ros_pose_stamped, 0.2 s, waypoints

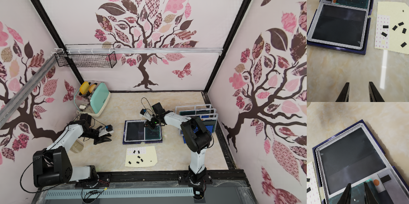R 332 -3 78, 10 69 -72, 89 -38 -23, 19. L 227 232 104, 12 -59 -80, -98 -20 0, 29. Camera -127 -62 892, 64 0 -77, -2 -100 -1
right_pose: {position: {x: 0.3325, y: -0.0026, z: 0.0780}, orientation: {x: -0.796, y: -0.476, z: -0.237, w: 0.289}}
right_gripper: {position: 0.0191}
left_pose: {position: {x: 0.2270, y: 0.2317, z: 0.1045}, orientation: {x: 0.735, y: -0.599, z: 0.245, w: 0.203}}
left_gripper: {position: 0.0290}

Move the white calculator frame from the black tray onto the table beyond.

right_pose: {position: {x: 0.3635, y: 0.0117, z: 0.0889}, orientation: {x: -0.706, y: -0.574, z: -0.271, w: 0.313}}
right_gripper: {position: 0.0184}
left_pose: {position: {x: 0.2184, y: 0.2312, z: 0.1083}, orientation: {x: 0.731, y: -0.604, z: 0.240, w: 0.207}}
left_gripper: {position: 0.0287}
